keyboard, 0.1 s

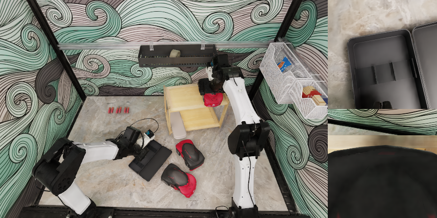R 209 607 658, -9 82 57, 99 0 15, 84. L -122 828 440, 42 83 38, 67 0 -74, 4. Camera 859, -3 75 66, 100 4 0

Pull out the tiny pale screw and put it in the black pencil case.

R> z11 L> d1 z12
